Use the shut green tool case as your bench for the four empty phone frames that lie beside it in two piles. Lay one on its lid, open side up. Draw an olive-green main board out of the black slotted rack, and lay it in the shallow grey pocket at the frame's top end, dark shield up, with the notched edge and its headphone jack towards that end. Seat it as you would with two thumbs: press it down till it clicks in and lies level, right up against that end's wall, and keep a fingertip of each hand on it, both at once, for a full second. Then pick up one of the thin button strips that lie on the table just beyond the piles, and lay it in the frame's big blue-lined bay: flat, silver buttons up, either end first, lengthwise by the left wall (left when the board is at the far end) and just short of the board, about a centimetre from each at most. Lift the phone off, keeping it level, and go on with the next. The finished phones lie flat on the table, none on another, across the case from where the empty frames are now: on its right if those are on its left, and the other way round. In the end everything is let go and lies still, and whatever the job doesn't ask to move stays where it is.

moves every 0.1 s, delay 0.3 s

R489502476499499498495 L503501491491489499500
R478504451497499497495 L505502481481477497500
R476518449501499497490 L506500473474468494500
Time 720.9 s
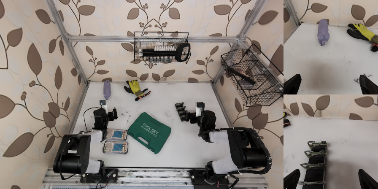C550 R587700384488540591599503512097 L442697382496543590600497506096

R484529465507501498490 L499499469471460492500
R498526487506504499492 L491510459467456490500
R504506499508505501500 L489520450464454489500
R502467515517504503500 L490525444463455487500
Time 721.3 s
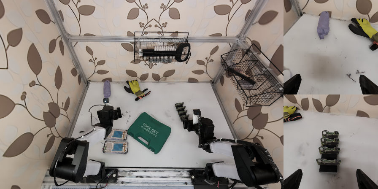C550 R578704370483542589598500518087 L448694380486555582598494520096

R500463518517503504500 L492521442464455485500
R500475512511503503500 L495515442468456482500
R501482509508503502500 L500511443471456478500
R500487507506502501500 L503510443473457475500
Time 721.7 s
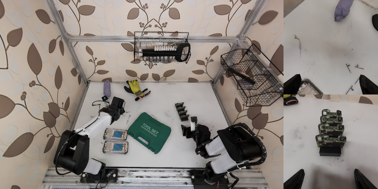C550 R579714365486545588599498516083 L451694373471579554581491557096

R500492505503501501500 L505509445475457473500
R500495503 L507514449479460473500
R500498501 L511518454482463473500
R500502499 L510524464487473480500
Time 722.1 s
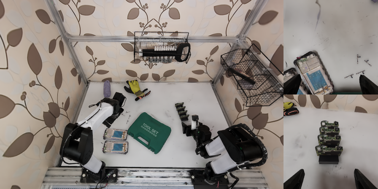C550 R579709367488538592599499514083 L453696363477594523551492586096

R500506498 L508528471490482486500
R500506498 L506528482494489492500
R500506498 L504527491497494496500
R500505498 L501518495498496498500
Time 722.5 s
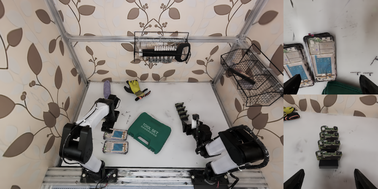C550 R579707368488535593599499513082 L454702353496600504519497598096

R500504499 L500512495497497499500
R500502500 L499506494497497500500
L498504491496498500500
L497504489495498501500
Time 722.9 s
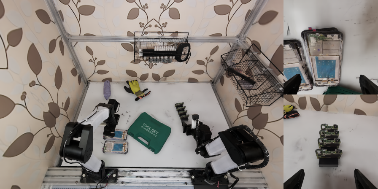C550 R579708368488537592599499514082 L456709352501600503514497599096

L496504487494498501500
L496504488494498501500
L497503490495499501500
L498502492496499501500
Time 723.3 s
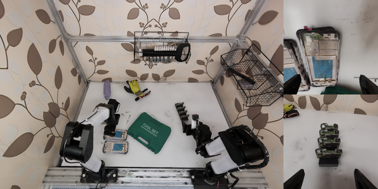C550 R579708368488538592599499514082 L456709353502600505513495599096

L499501495
L500500497
hold
hold
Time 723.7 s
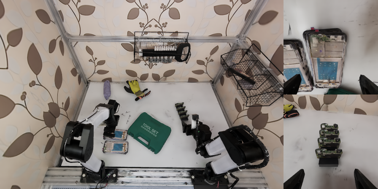C550 R579708368488538592599499514082 L456710350501600501512499599096

hold
hold
hold
hold
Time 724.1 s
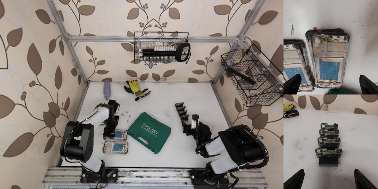C550 R579708368488538592599499514082 L455710350501600500511500599096

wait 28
R499504505 L502508502500501500500
R498507510 L504516503500502500500
R497509514501499500500 L503519503
R497505516503498500500 L503516503
R497499512504498501500 L503508505
R498494508504498501500 L503502505503502499500
R500492503504499500500 L503501503
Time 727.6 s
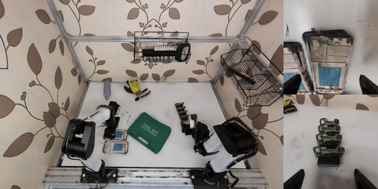C550 R579713371488541590599499514082 L456715350501600498511502599096

R500494502 L502500501
R500496501 L502499501
R500497500 L502499501
R500498500 L502499501
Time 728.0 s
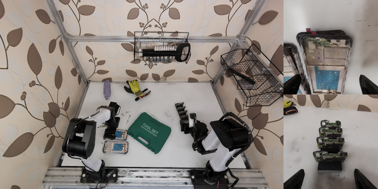C550 R578713373486539591599500515082 L456716350501600500511500599096

L502499501
hold
hold
hold
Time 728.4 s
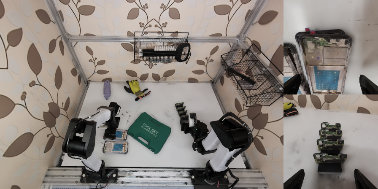C550 R578712373486537592599499515082 L456716351501600500512500599096

R501501499
R501501499
R501501499
hold
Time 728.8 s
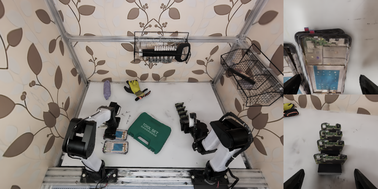C550 R578712373486537592599499515082 L456716351501600500513499599096

hold
L500502500
L499504501
L498507500
L497509500
L497508499
L498506500
L498505500
L498505499
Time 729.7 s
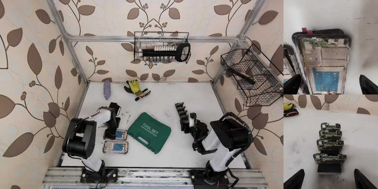C550 R578712373486537592599499515082 L456717351501600502514498599096

L498505498
L498505498
L498505498
L498504498
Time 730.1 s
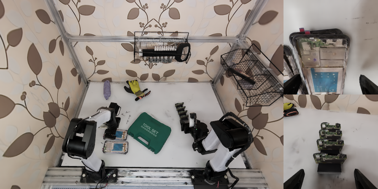C550 R578712373486537592599499515082 L456718351502600502514497599096

L499502499
hold
hold
hold
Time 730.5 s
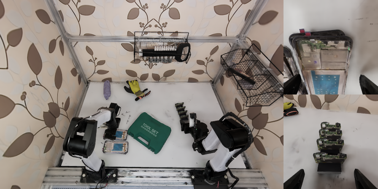C550 R578712373486537592599499515082 L456719351501600501514499599096

L500500500499500500495
L500500500499500500495
L500499500499500500490
L500498501500500500490
L500498501500500500490
L500498501500500500490
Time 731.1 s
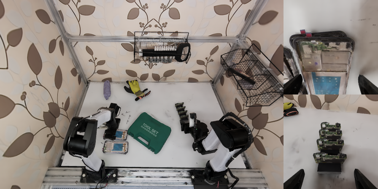C550 R578712373486537592599499515082 L456719350501600500514500599091

L500498502501500500490
L500498502501500500490
L501498503501500500490
L500498503501500500490
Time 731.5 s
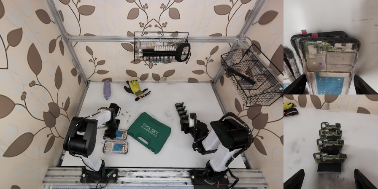C550 R578712373486537592599499515082 L456719350501600499514500599076

L500498502501500500495
L500499501500500500495
R499504507 L500490500500500500495
R497508514 L499480500500500500505
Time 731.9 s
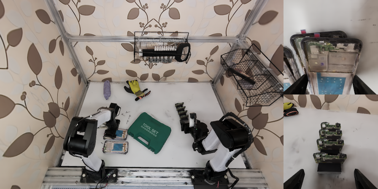C550 R578712373486537592599499515082 L456719351501600500514500599073

R497508518 L498454500500502500500
R497504519 L496431499501503500500
R497497517 L516437495501518500500
R497498515 L536457487498533501500
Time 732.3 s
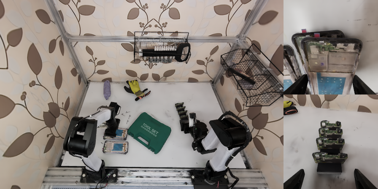C550 R578714374486539591599499515082 L456716351501600499514501599073

R498500511 L552486479494546502500
R499503507 L557500479493551503500
R499504504499500500495 L557503487496552503500
R499504503499500500495 L558503492498552501500
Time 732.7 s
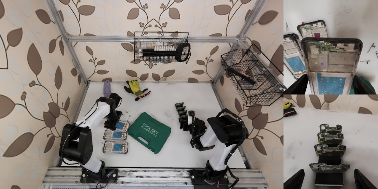C550 R577713379486537592599499515082 L463697353502600505532494595073

R499504503499500500490 L560501495500553500500
R499504503499500500490 L559501496500553500500
R500503502500500500490 L560502495500553501500
R500501501500500500490 L560502494499554501500
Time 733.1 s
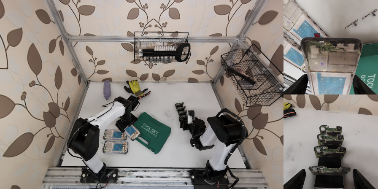C550 R577713379486537592599499515076 L482698348501600500576499565073

R500500500500500500490 L559503494499554501500
R500497500501500501490 L558503494499554501500
R500497500501500501495 L554506494499552501500
R500497500501500501495 L552509493499550501500
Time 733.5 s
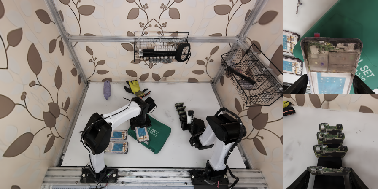C550 R577715380486538591599499515064 L501698347501600500599499516073

R500498500501500500495 L532516493499535501500
R500498500501500500505 L515522494499521501500
R500498500 L502523495499510501500
R500498500 L501524498500505500500
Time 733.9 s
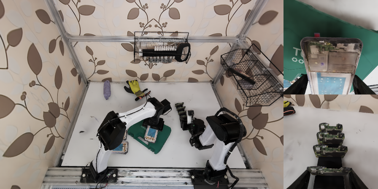C550 R577715380486538591599499515063 L518700346501600500594499466073

R500492500 L502519499
R500486500 L504514500
R500476500499500500500 L504510500500501500514
R500470498497500500500 L503509500500501500512
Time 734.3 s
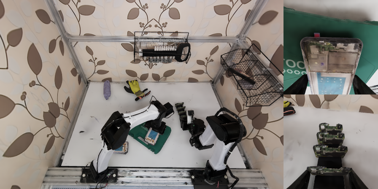C550 R577715380486538591599499515063 L520704344499600499589500455073

R498465493485501498500 L502509499500501500508
R496467489474502496500 L502508499
R488483482464505495500 L501495499
R481509472454508494500 L500481499
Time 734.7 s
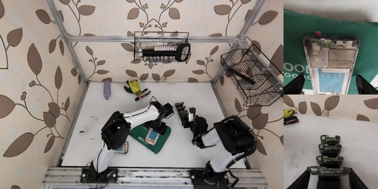C550 R577704381486534593599499515063 L520705344500600499589500454085

R474536462446511494500 L492467506497500496500
R474542457446515493500 L485457514495500492500
R477538457450518493500 L468465525491500484500
R482535458453520493500 L456470533489500477500
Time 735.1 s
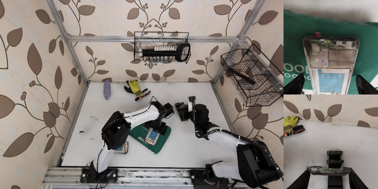C550 R570687383486548586599502515063 L520704345500600499589499454085

R485528459455521493500 L452474536488501471500
R483520460458520494500 L456479535488504468500
R481515460459519496500 L464482533488507466500
R478514457459518498500 L467483531487508465500
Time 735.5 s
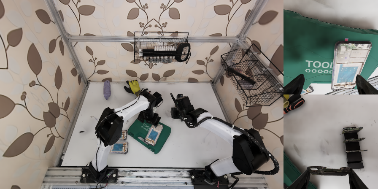C550 R556694376493581559600505505063 L509698355513599490590484459085

R476513456459517499500 L484487518490508474500
R474511455459516500500 L498489503494508482500
R473509454459516502500 L510488488497507489500
R472506453459515503500 L515486487498506492500
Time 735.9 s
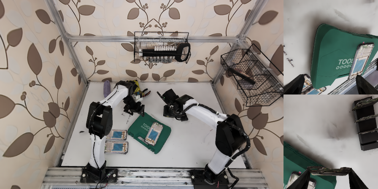C550 R545697372498596529599506487063 L491695371540590480582455465085

R471504453459515504500 L511488492499503494500
R469503453458514505500 L507489494499502496500
R478510458465511503500 L505490496500501497500
R488515462472508501500 L504491498
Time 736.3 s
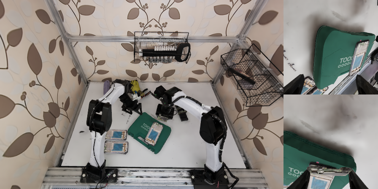C550 R533699367492600498596507472063 L491695371546585474576447463085

R498512467480504498500 L502493500
R502506474486502496500 L501494501
R505504477489501495500 L500495501
R507505478490500494500 L500496501
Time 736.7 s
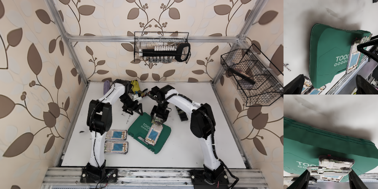C550 R525703362482595475592507461063 L492694369548583472574444463085

R507505479490500494500 L500496501
R507505480490499494500 L500497501
R507504482491499494500
R507503485493500495500
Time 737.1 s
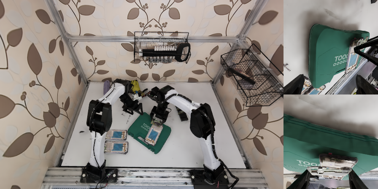C550 R524703360480594473591507459063 L492693369549583472574444463085

R505501491496500497500
R504499495
R502498498
hold
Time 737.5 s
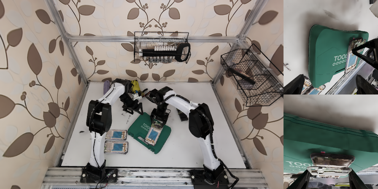C550 R525704356484593466591501459063 L492692369549583473574444462085

R500498501
R500498501
R500498501
R500498501
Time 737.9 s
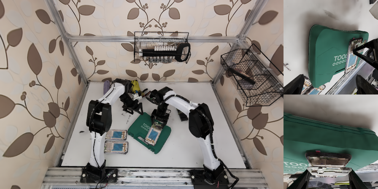C550 R526705355485592465591499459063 L492692370549583473574444462085

R500498501
R499498502
R499498502
R499498502
R499500503
R499501505
R499503505
R499504505
R499504505
R499504505
R499504505
R499504505
R499504504
R499504504
R499503503
R500503502
R500503501
R500503501
R500502501
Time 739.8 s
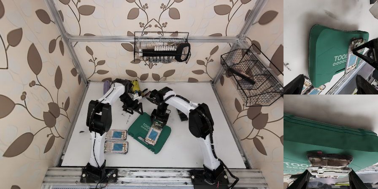C550 R525705356485593466591500459063 L492692370549583473574444462085

hold
hold
hold
hold
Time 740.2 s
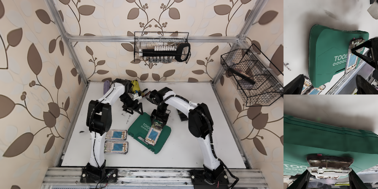C550 R525706356485593465591499459063 L492692370549583473574444462085

hold
hold
hold
hold
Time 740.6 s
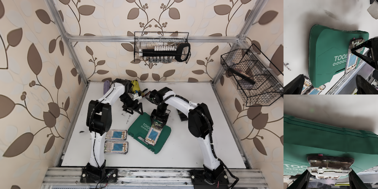C550 R525706356485593465591500460063 L492692370549583473574444462085

R502500499
R503501500
R503501500
R503501500
R503501500
R503501500
R502501499
R502501498
R501501498
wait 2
